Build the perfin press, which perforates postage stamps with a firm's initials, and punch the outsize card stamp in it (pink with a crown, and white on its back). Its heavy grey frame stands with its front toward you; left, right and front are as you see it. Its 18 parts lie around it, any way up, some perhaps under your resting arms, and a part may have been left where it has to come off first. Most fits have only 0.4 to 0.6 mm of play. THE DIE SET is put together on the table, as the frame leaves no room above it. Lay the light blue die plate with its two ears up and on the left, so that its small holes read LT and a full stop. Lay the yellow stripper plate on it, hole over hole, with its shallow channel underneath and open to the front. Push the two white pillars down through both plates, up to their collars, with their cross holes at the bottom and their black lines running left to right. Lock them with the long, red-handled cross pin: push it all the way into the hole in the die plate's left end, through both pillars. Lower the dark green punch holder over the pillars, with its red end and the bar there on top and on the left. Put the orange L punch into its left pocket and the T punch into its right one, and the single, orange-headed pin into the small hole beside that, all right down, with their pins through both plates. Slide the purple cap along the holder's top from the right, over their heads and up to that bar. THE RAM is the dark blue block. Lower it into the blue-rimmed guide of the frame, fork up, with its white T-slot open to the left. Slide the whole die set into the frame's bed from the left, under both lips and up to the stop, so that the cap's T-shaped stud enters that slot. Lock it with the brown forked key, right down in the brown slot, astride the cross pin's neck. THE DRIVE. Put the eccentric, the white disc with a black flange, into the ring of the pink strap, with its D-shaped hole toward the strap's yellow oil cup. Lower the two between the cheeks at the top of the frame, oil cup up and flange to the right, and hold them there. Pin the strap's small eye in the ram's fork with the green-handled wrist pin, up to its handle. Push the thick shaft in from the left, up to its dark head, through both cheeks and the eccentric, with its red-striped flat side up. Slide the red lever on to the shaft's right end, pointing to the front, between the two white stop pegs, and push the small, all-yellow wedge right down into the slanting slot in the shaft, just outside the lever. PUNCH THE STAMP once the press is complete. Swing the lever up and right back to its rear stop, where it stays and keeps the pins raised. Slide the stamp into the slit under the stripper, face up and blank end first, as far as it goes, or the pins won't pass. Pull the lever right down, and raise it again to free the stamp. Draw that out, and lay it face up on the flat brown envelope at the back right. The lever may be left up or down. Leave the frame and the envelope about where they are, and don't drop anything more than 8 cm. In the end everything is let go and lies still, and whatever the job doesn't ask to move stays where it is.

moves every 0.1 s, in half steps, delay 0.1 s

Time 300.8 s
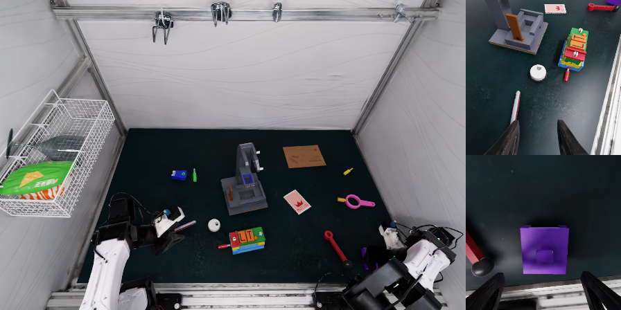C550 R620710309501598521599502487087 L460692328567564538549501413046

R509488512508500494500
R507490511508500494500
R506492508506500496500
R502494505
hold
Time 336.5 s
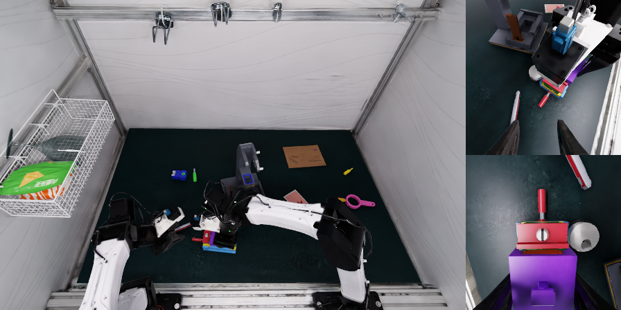C550 R490707329474597503512500599060 L460692328567564538549501413046

R492500499
hold
hold
hold
hold
R501498498500500500514 L496496501487494500500
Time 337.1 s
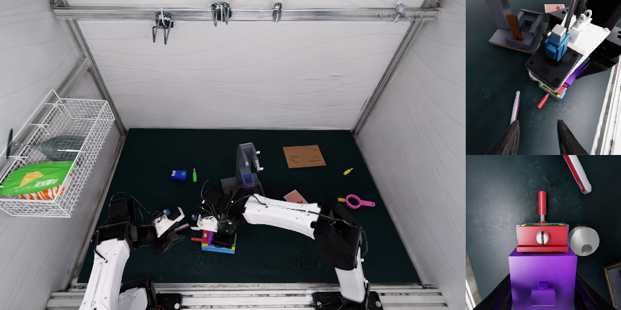C550 R489707329474597503512500599060 L460692328567564538549501413046

R501498498500500500514 L492490499475486500500
R513472498501500498509 L492486504463480502505
R529448497 L494486506458478504505
R532444499 L497492503465482505500
R555436506499510497500 L497498501466482505500
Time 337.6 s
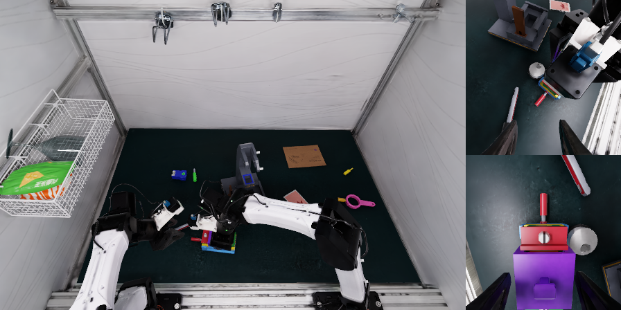C550 R489704329475597503512500599073 L459690329564570531556485418050

R573436515499520497500 L497498501468482506500
R588440520499528497500 L498498506468482508500
R602450519499532496500 L499498508468480508506
R611462511498532493500 L499498508469480510506
R612468507499530491500 L501498509469480510500
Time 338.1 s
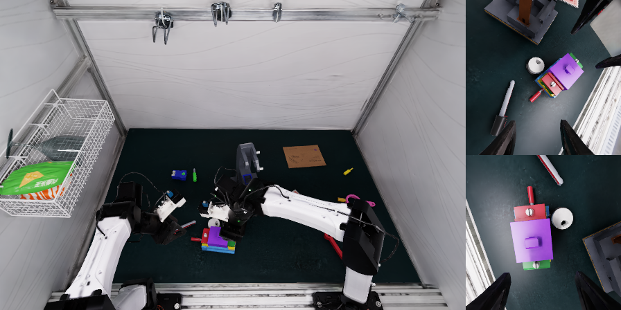C550 R500692332473596507525500597073 L460690330560577522563472427056

R585482504498522493500 L498498506478484509500
R586484503498524493500 L497500508478482509500
R591486500498526493500 L499502508475482510500
R608482500496530492500 L504500512472480514500
R587484501498524493500 L501500509479484512500
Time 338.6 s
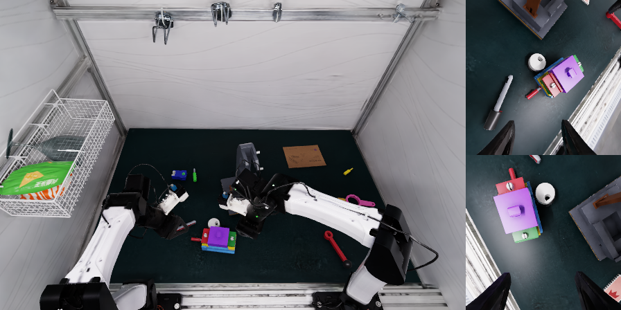C550 R514686333475596511540500592073 L462690332556582515570464438056

R587486499500526494500 L498502506483482511505
R593492494498528493500 L494502504483482511505
R611494492496532492500 L497502508483482513500
R587492494498526493500 L495500509488486511500
R586494492498528495500 L495502507487484512500
